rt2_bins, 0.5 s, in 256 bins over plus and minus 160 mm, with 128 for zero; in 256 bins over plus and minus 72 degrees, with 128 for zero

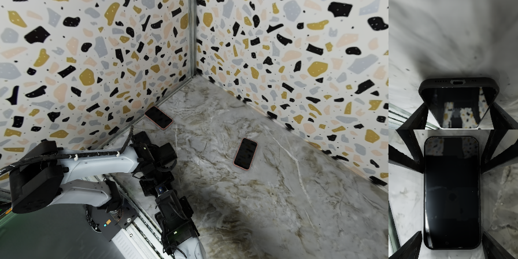R 133 127 29, 12 44 -89, 96 -27 0, 73. L 158 216 21, -6 -25 -97, 96 -28 1, 74. Camera 120 2 769, 38 35 -86, 67 -74 0

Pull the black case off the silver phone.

0 127 122 112 124 130 129 57 127 128 124 128 128 128 91
